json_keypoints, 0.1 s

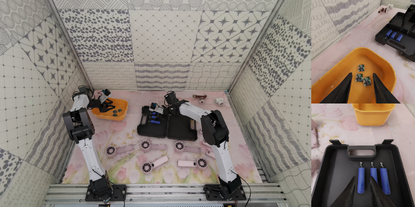R 433 48 63, 9 69 -72, 99 -15 -1, 29. L 510 353 106, 40 -71 -58, -86 -50 2, 49. Camera -120 62 886, 64 -1 -77, -1 -100 1
{"right": {"points": [422.1, -34.7, 149.8, 409.1, 51.3, 63.5, 457.7, 44.0, 63.0]}, "left": {"points": [462.5, 438.6, 175.7, 480.6, 335.8, 107.1, 540.0, 370.4, 105.5]}}

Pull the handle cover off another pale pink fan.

{"right": {"points": [405.9, -40.7, 176.5, 389.7, 44.9, 90.3, 439.1, 39.3, 89.8]}, "left": {"points": [432.9, 421.2, 195.9, 436.5, 312.5, 125.2, 522.2, 360.8, 123.8]}}
